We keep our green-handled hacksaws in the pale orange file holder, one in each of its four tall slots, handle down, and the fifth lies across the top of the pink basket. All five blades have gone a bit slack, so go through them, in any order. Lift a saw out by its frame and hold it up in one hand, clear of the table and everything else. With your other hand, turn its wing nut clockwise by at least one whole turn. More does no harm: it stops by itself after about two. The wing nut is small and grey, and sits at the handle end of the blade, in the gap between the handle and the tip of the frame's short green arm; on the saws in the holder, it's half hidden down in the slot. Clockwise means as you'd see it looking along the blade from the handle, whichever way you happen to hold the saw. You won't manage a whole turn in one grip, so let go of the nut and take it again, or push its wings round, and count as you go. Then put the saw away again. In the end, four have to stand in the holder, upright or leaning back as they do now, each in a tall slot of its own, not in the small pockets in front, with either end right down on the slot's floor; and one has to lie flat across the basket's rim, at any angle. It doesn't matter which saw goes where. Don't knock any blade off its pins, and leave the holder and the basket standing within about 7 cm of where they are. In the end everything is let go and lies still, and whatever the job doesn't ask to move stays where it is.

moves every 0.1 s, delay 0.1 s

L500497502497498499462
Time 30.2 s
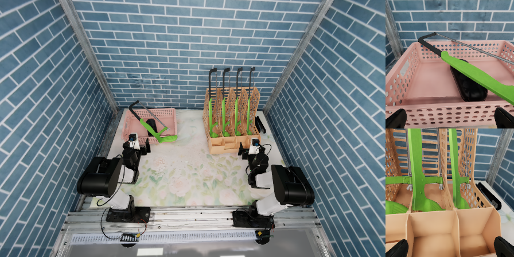C552 R597690376512517598599488490094 L436692382496514599600499504093

L499493503494496497462
L499485508490492495479
L499481511486489493500
L500489512480487491500
L499501509474485491500
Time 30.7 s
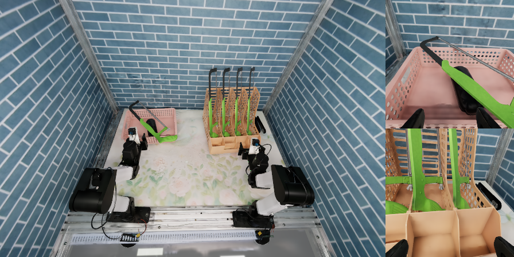C552 R597690376512517598599488490094 L438681387491520597599494511056

L500510507471484491500
L500511505471483491500
L500512506472483491500
L501515505471483491500
L502516505472483492500
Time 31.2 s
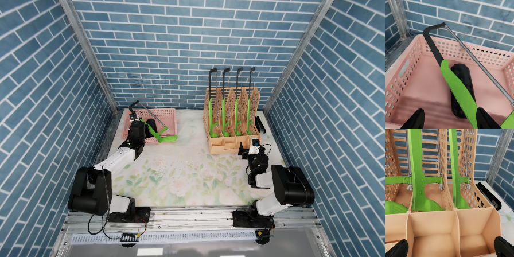C552 R597690376512517598599488490094 L440678396481548585595487529056

L503515504473483492500
L503515503474483493500
L503515502474483493500
L503516501474483493500
L503516499475484494500
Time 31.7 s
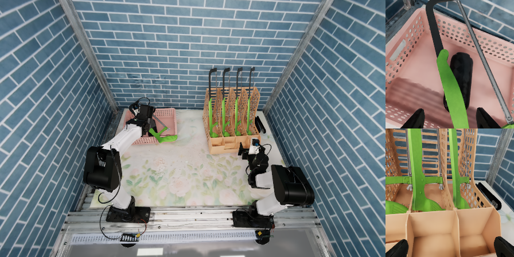C552 R597690376512517598599488490094 L443679404474572565587487548056

L501516493480488496500
L501516490481490497500
L502514489483492497500
L503510496485492497500
L503511495486493497500
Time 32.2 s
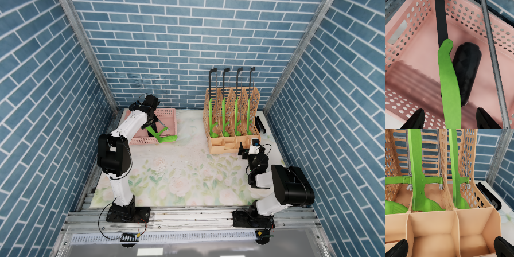C552 R597690376512517598599488490094 L444683407472584547579492560056

L502511495486493497500
L501511495486493497500
L500510494488494498500
L499509491491495499500
L498507489493497500500
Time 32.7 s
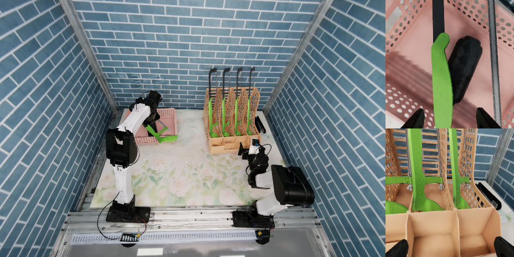C552 R597690376512517598599488490094 L446685409473589537576496565056

L498504491495498500500
L498503494496498500500
L498503495497498500500
L498503497497499501500
L498503497
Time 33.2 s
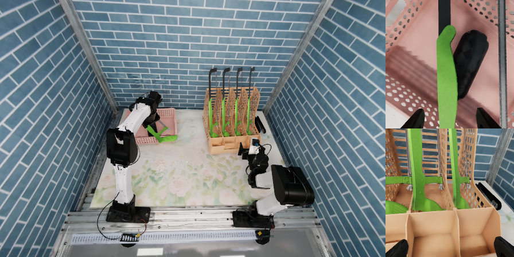C552 R597690376512517598599488490094 L446685407473590534575498567056

L499502499
hold
hold
hold
hold
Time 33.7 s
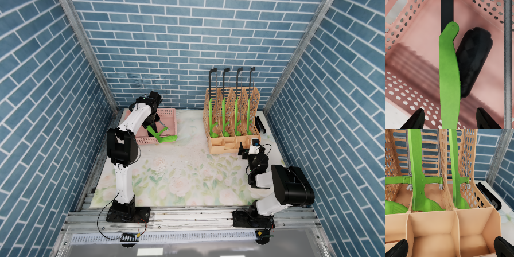C552 R597690376512517598599488490094 L446686407473591532574499567056

hold
L496511505
L493520507
L491527509
L492524507
L494521507
L496516507
L496516506
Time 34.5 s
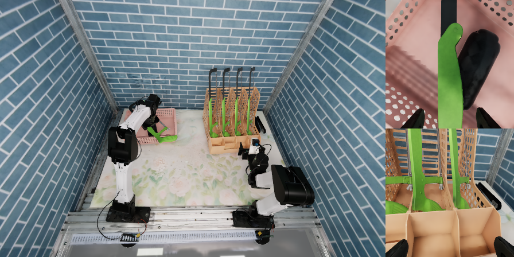C552 R597690376512517598599488490094 L444693409472591532573499568056

L495517505499501500500
L495517504
L496516503
L496515502
L497514502
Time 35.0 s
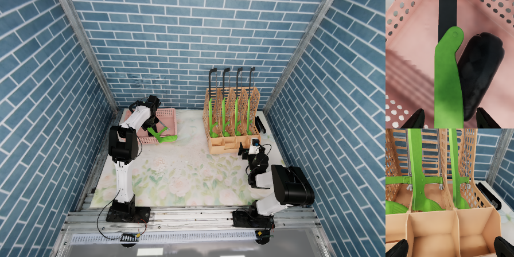C552 R597690376512517598599488490094 L442697411472591531573499569056

L497513501
L498511501499502500495
L499509499499502500495
L499508499
L499507498
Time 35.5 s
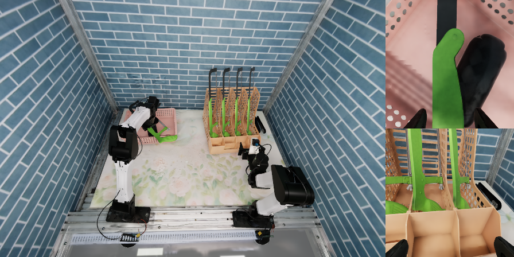C552 R597690376512517598599488490094 L442698412472590532573499569052

L499506498
L499505499
L500502500499501499492
L501501500500501499492
L501501500500501499495
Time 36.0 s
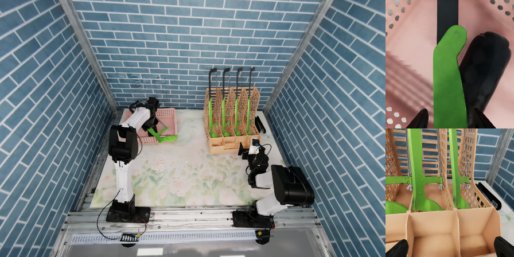C552 R597690376512517598599488490094 L441700412472591531574500568044

hold
hold
hold
L500499500500499500460
L500499500500499500460
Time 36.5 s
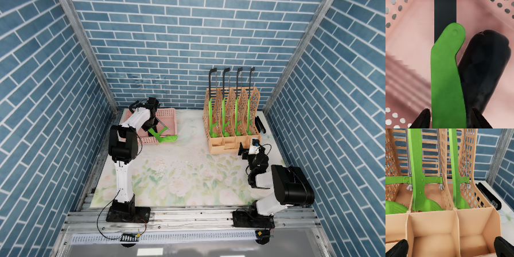C552 R597690376512517598599488490094 L442700412473591531574499567029

L500499500500500500471
L500499500500499500472
L500498500500499500472
hold
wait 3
R485495501498497502500 L500487497503500500490
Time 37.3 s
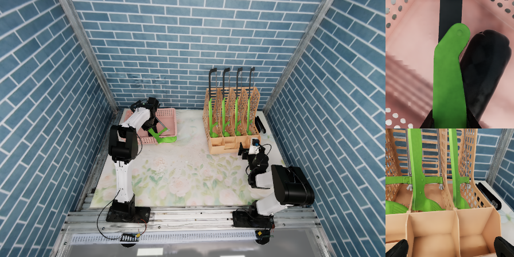C552 R597690376512517598599488490094 L442700412473591531574500567029

R471491501496494505500 L499475494507500500490
R473490501497494505500 L499475494507500500490
R471488503496495506466 L497464491511502499490
R470494503493495507466 L497453494515503499490
R460492502491493508482 L496442495520505498490
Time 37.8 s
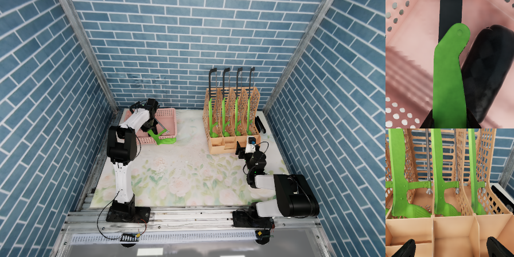C552 R585686377501520598600492501061 L441700406472591530574501567029

R470491502493496507500 L497442504521505498490
R471493501492497507500 L494444509523507498490
R469496501491496507500 L492449510523509498490
R462492501491494508500 L491453507522512498490
R472490502494496507500 L494455509521511499490
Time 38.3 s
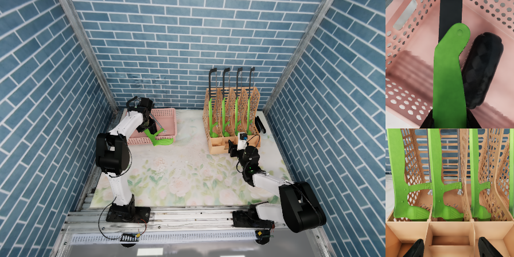C552 R571683377489527596599500511060 L438689402476588541578492563029

R471488501494496507500 L496450515523512499490
R469489501493496508500 L498448518525513499490
R460485501493494508500 L497446517526514498490
R469485502495496507500 L497449516524512499490
R470487501494496507500 L499444518525513499490
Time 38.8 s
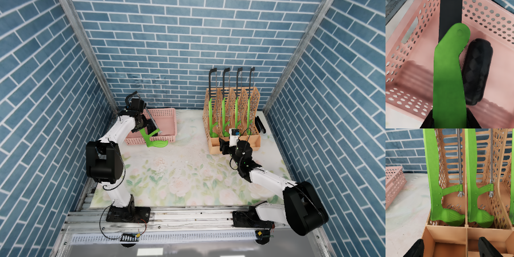C552 R555677378475532591597510523060 L434682401484583554584483551029

R468491501492495507500 L501441520526514499490
R460488502492494508500 L501439520526516498490
R468491502493495506500 L501442518525513499490
R467491501493494507500 L503439518525514499490
R465491500492494507500 L506436518526515499490
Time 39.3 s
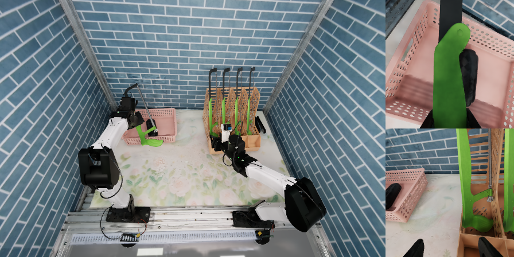C552 R542673379466536587594519529060 L432674402492577564589476540029

R456488501492492508500 L508431518527517498490
R464489500494493507500 L507433517527514499490
R465489500494493507500 L508430517527513499490
R463490500493492507500 L510426516528513499490
R455486500492491508500 L510423516529514499490
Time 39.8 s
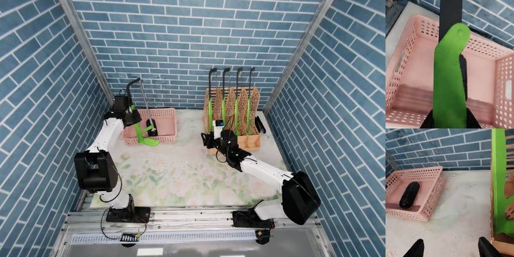C552 R528670380455539580589528536060 L433668403503572569592471527029

R467488500494493506500 L508427516527511499490
R479493499495496505500 L507429515527509500490
R476493499495495505500 L507433514525508500490
R465490499494493506500 L507435513525507500490
R453484500493490508500 L507435512524507500490
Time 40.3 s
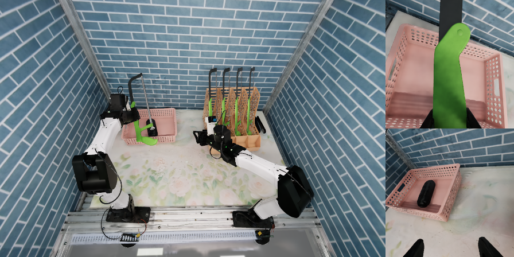C552 R518667380447540575584535541060 L433664404509569572592467520029

R462486499494492507500 L506436512524506501490
R463487499494492507500 L506437512524506501490
R462489497493492507500 L505439511523505501490
R455486498492490507500 L504440511523505501490
R463488497494492506500 L504440511523504501490
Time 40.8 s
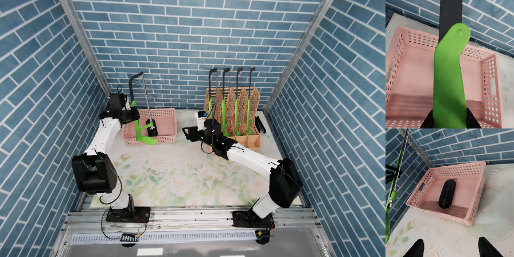C552 R500661381435539565575546548060 L434662404511568573593466517029

R463488497493492506500 L504441512523504501490
R462489497493491506500 L504444512522504501490
R455487498492490507500 L503454512518503501490
R463490497493492506500 L501472512513502501490
R463490495493491506500 L499489510507500500490
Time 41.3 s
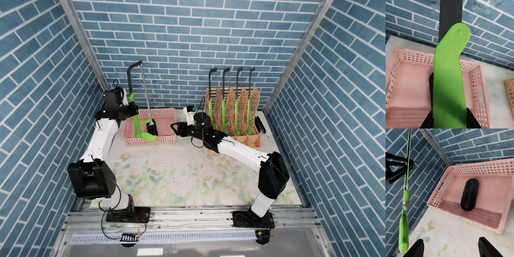C552 R485656381425537555566555552060 L435648405514554583593465507029

R464490495493491506500 L498500507
R463489497493491506500 L498504505
R467491496494492505500 L499506503
R474494495494494504500 L499508502
R479496495495495503500 L500509501
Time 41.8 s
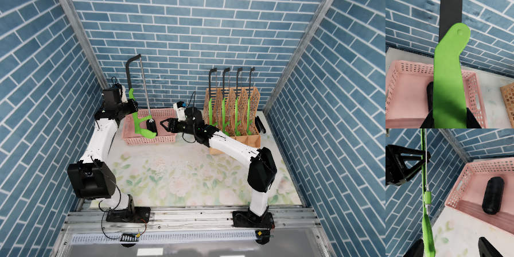C552 R474652382418535546557562554060 L435645406514550586593465506029

R481496496496496503500 L500510501
R483496497496496503500 L499510501
R484497498497496502500 L499508501
R485497497497496502500 L500505500
R486497497497497502500 L500502500
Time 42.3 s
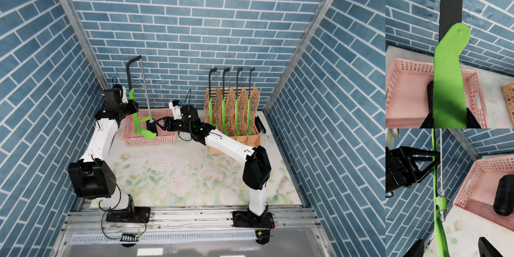C552 R469651381415534541553566554060 L435647407514551585593464506029

R486498496497497502500
R487498497498497501500
R490499498498498501500
R492500498
R494500498
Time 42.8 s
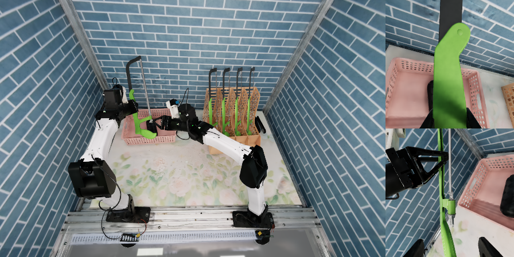C552 R466650381414533539551567554060 L435647407513552585593464507029

R494500498
R494500498
R494500498
R495501498
R497501498
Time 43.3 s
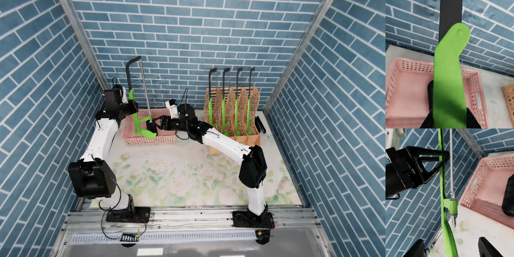C552 R465650381414533538550568554060 L435647407513552585593464507029

R499500499
hold
hold
hold
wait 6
R491508504500498506489 L502502502502503496490
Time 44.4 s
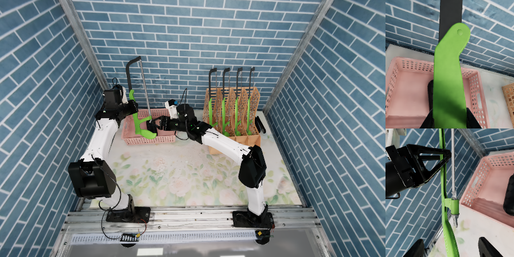C552 R464650380414533538550568553060 L435648406513552584593464507029

R482517507499497513489 L504505504503506491490
R475518510499495515490 L506507506504508488490
R474519510497494514500 L506506507504509487490
R482507507499496511492 L507502507504507491490
R491490503501497509494 L507499506504506494490
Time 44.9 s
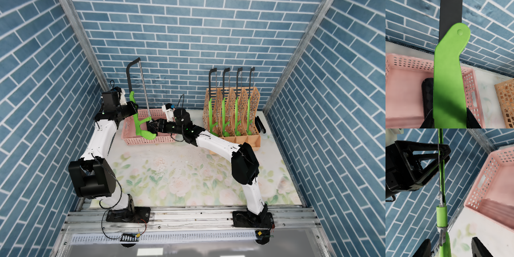C552 R457660383410526533541575552045 L435650407521550584590456503029

R497478501504499508500 L507497504504505496490
R499477501504499507500 L505498503503504497490
R500483501503500505500 L503500502502503498490
R501486501503500504500 L502501502502502498490
R501488501503500503494 L501501502
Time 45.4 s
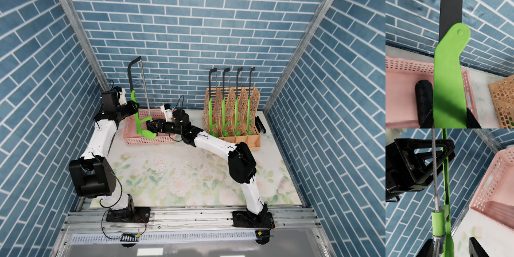C552 R455658384408521532536577553040 L436649408526547584588453499029

R502491501502500502494 L501501501
R502493501
R502495501
R502496500
R502496500
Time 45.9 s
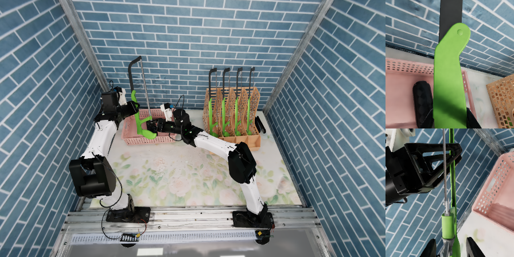C552 R455657384407519532534577554035 L436650408528546585588452497029

R501496500501500500465
R501497500501500500465
R501497499500500500486
R501497500500501500495
R501497500500501500495
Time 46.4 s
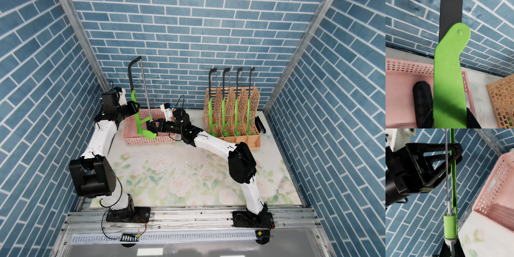C552 R455657383407519531534577554005 L436650408528546585588452497029

R501497500500501500495
R501497500499498505495 L502503502501503496490
R501497499498494509495 L505505504502506491490
R501496498497491515495 L508508506503509485490
R500496498496488521495 L511509509504512482490
R499495498495486524495 L513509510505514480490
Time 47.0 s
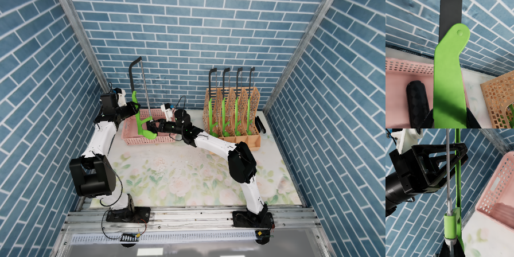C552 R456657383405514528527581553006 L438651409537540584581442492028

R497494498496485526495 L513508510506514480490
R498494496496484527495 L515507509507515479490
R500493495497484527495 L518504507507516479490
R501492493497484527495 L521501506508517479490
R502491492497484527495 L523499504508518479490
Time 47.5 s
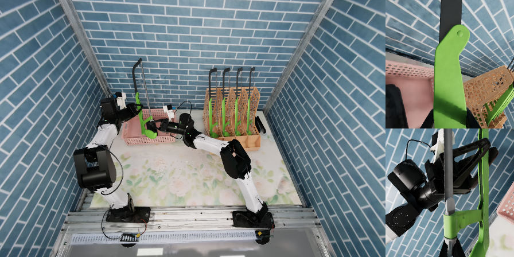C552 R454657384402492516501587549006 L440656413553526581565426481028

R502489490497483527495 L524497503508518478490
R502488490498483527495 L524495501508518478490
R503490490498486524495 L523494499508516481490
R505491489498488521495 L520494497507515484490
R505492490499491516495 L517494496505512489490
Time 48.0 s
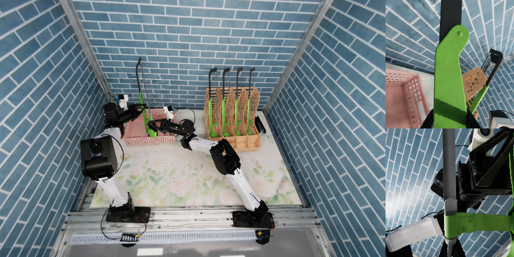C552 R454656385406465501468586541006 L444657416568502573539414466028

R505494491500493512495 L514495496503510493490
R504497493500495509528 L510497496502507496490
R503500495500497506528 L508501497501505498490
R502506497499498504520 L506505499499503499490
R499517501 L503507501
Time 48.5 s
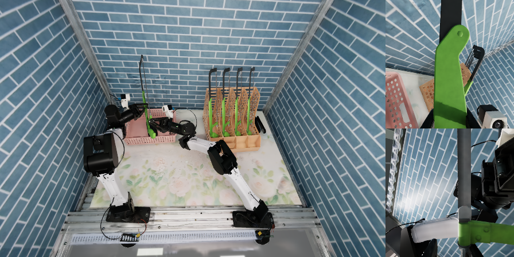C552 R455650382411455494456581540032 L447654414575494566530414458028

R498517502 L501508503
R497516503497501499500 L500508503
R497514504498504492512 L495504501497495505490
R499511504500507487512 L491500499497492510490
R502510504502510480522 L487495496496489516490
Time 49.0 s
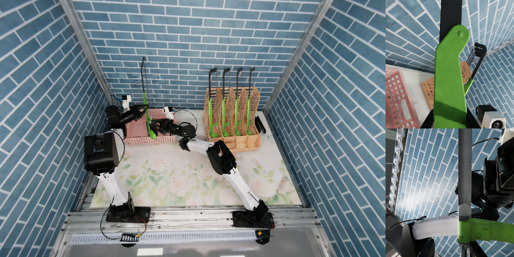C552 R455657382410458497460583539044 L447659415574499567532413463028

R507494502506512479516 L483485493497487520490
R511481499509513479508 L483478490498486522490
R512481498510512478500 L482476491498486524490
R513491500509513476500 L481478491497485524490
R512502502507513474500 L481480490496486524490
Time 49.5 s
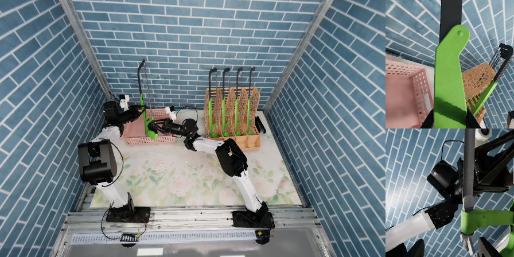C552 R458652381402479507485586549059 L443657413560520577557421476028

R510508502505514472500 L482480488496486523490
R509507500505513472500 L483478487496486524490
R508505498505513472500 L485475486496487524490
R506502496505512473500 L488472486497488523490
R503499494505508479500 L490472487500491517490
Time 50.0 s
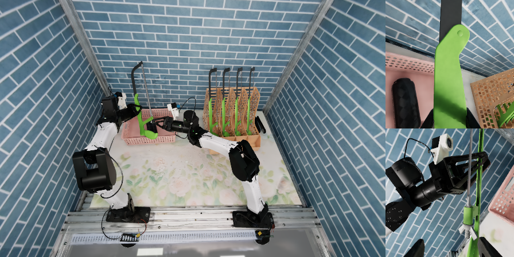C552 R461654383403508524519583552059 L437656411538542582578438496028

R504496493505507482500 L491472488501492515490
R506495494504506484500 L492472489501493514490
R507491494505506485500 L493468490501493514490
R506486493505505488500 L495465491503495512490
R506484492505505488500 L495464490504495512490
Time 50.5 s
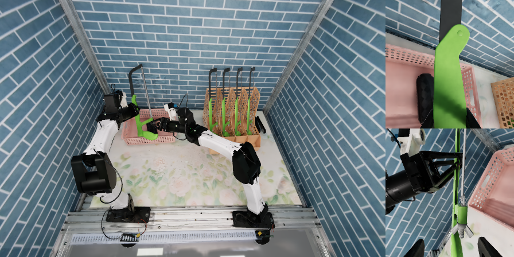C552 R460657384409525532539576552059 L435656409523553581587452507028

R506483491505505488500 L495464489504494512490
R507482491505504490500 L496465490505495510490
R507484492504502493500 L497465492506497507490
R508486493503500495500 L497466494507499504490
R508485493503499497500 L498467496507499503490
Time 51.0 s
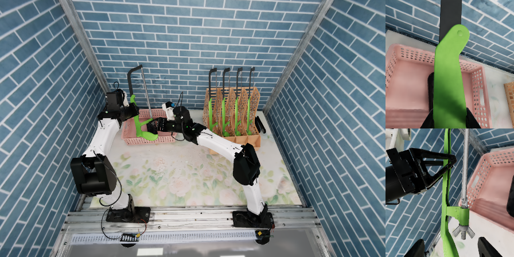C552 R460657383414534538550570552059 L434655407513558580591461513028

R507483493503499499500 L500466496508500502490
R506482492503498500500 L500466497508500501490
R505482493 L501469497508501501490
R503487495 L501477498506501501490
R501495497 L501491499
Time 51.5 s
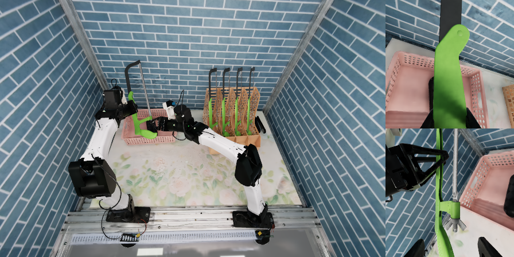C552 R462652382414533538550568554059 L434646406512552584592462511028

R499503499 L501502501
R499506499 L501507502
R499505500 L501507502
R499504500 L501507502
R499504500 L501507502
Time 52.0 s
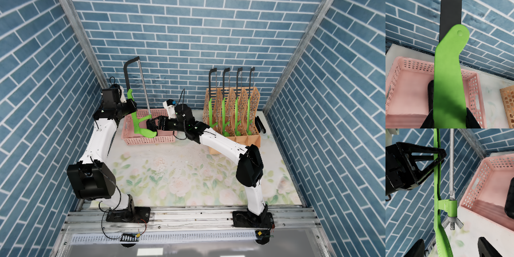C552 R462651382414533538550568554059 L434645405512552585592462510028

R499504500 L501507502
R499504501 L501507502
R499504501 L501506502
R499504501 L501506502
R500504501 L500504501
